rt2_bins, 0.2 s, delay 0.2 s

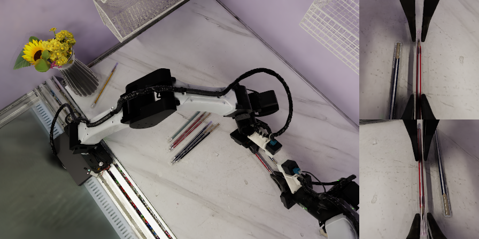R 402 -165 28, 5 71 -71, 100 -9 -2, 10. L 411 -61 30, -8 -68 -73, -100 9 3, 5. Camera 139 -3 779, 19 23 -96, 77 -64 0

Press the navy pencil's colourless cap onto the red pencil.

0 128 125 125 127 128 128 255 128 128 125 128 128 128 255
